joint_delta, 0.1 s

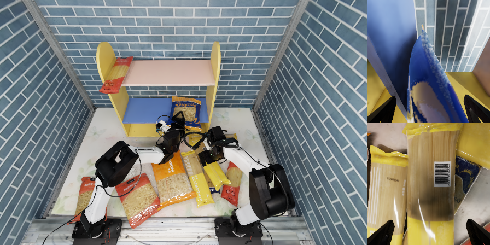R joints 16 87 54 -38 -4 -8, 307 -205 79, 29 15 -94, 40 -91 -2, 92. L joints -46 127 77 49 -35 -91, 480 -57 188, 98 -20 -1, 1 1 100, 91. Camera -123 -65 881, 64 -1 -77, -1 -100 0

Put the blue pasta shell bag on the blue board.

R508531469549508516500 L458446407490463494501
